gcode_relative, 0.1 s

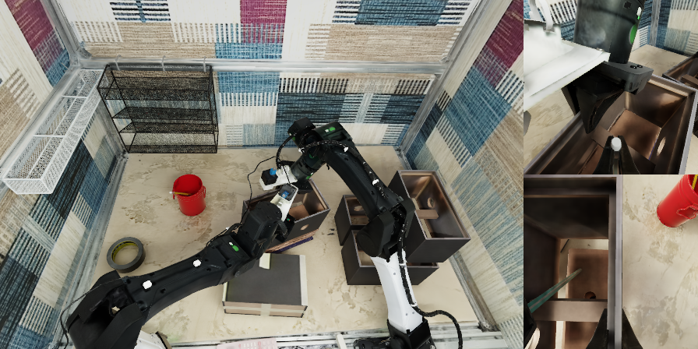R 382 -16 195, -9 54 -84, 93 34 12, 9. L 319 -22 224, 78 -52 -35, -59 -80 -14, 3. Camera -118 92 888, 64 -7 -77, -7 -100 3

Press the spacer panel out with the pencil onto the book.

T1 G91 G1 X-0.4 Y-0.1 Z-0.7 A0.0 B0.0 C0.0 S0.0
T2 G91 G1 X1.2 Y-1.2 Z13.0 A-1.6 B-1.3 C0.0 S0.0
